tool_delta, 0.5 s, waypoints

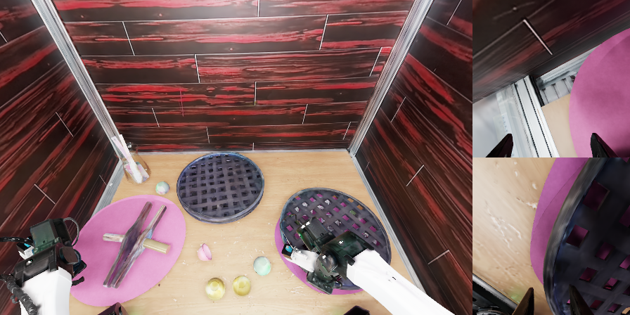R 223 716 216, 8 99 13, 51 -15 85, 33. L -505 636 182, -65 76 1, 39 31 87, 70. Camera 796, -2 71 70, 100 3 0

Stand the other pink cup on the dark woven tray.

R626474454530548471543 L500500500500500500501
